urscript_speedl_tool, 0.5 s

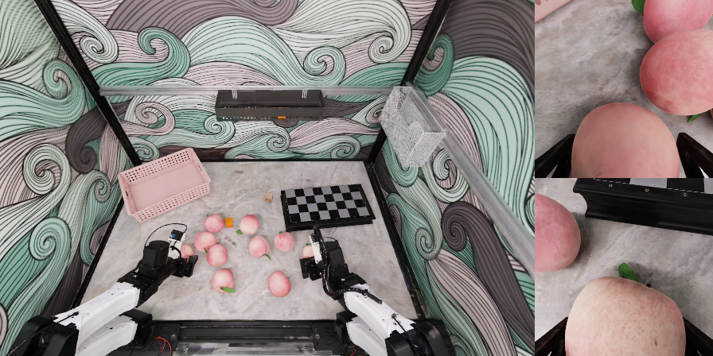R 164 873 363, -19 73 65, 96 0 28, 91. L -304 871 372, 18 72 68, 97 0 -26, 91. Camera 902, 0 76 65, 100 0 0

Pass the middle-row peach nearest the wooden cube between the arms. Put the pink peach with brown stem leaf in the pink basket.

speedl(in_tool([0.006, 0.000, -0.005, -0.01, 0.00, -0.01]), a=5) # right
rq_move(68) # right
speedl(in_tool([0.008, 0.000, -0.009, 0.00, 0.01, 0.00]), a=5) # left
rq_move(67) # left
